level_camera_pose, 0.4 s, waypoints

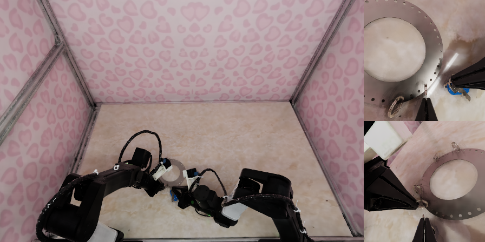R -41 851 344, -77 36 53, 63 59 51, 2. L -98 859 356, 50 86 11, 61 -26 -74, 2. Camera 879, -1 77 64, 100 1 0
R490713336423536553563559551002 L476715339550586511561474426002

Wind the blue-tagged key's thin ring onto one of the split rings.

R488710336421531553559561553000 L477715338552585508560471425000
